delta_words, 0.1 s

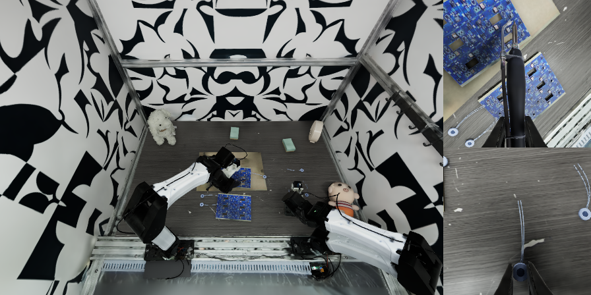R 326 863 314, 7 83 55, 100 -3 -9, 16. L 29 781 358, 36 93 6, 73 -23 -64, 18. Camera 900, 0 80 60, 100 0 0

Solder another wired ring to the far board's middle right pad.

R left 3 up 7 away 5 tipaway 2 tipleft 1 close 3 L right 0 tipaway 0 close 18
